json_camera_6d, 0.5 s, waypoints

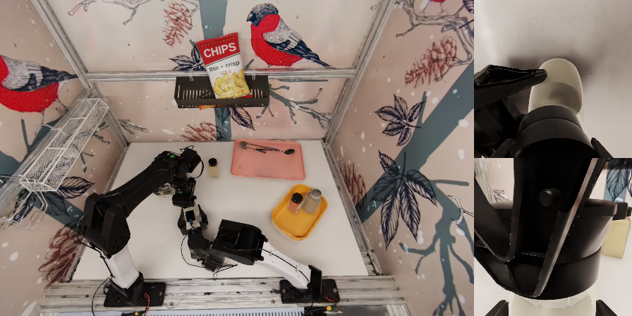R -194 217 899, -28 -75 60, 96 -20 20, 62. L -194 169 851, 3 64 77, 5 -77 64, 55. Camera 883, -1 -65 -76
{"right": {"position": [-0.194, 0.217, 0.899], "rotation": [0.027, -0.632, -0.774, 0.959, -0.202, 0.199], "gripper": 0.062}, "left": {"position": [-0.194, 0.169, 0.851], "rotation": [-0.998, -0.023, 0.055, 0.053, -0.769, 0.637], "gripper": 0.055}}

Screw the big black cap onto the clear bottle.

{"right": {"position": [-0.194, 0.217, 0.899], "rotation": [0.026, -0.633, -0.774, 0.959, -0.203, 0.198], "gripper": 0.047}, "left": {"position": [-0.194, 0.173, 0.860], "rotation": [-0.998, -0.017, 0.061, 0.052, -0.769, 0.637], "gripper": 0.049}}
